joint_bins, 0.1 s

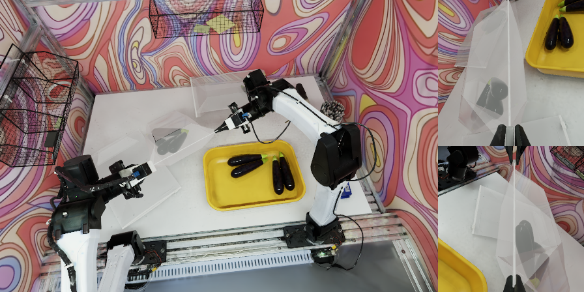R joints 22 108 96 -60 -68 -104, 309 -12 242, -24 91 -35, 76 40 51, 1. L joints 6 37 47 -51 45 67, 198 206 246, 61 -64 -47, -78 -37 -51, 7. Camera -114 14 865, 50 -3 -86, -10 -99 -3

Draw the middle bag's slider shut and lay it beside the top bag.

128 128 128 128 128 128 0 129 128 129 126 129 130 0
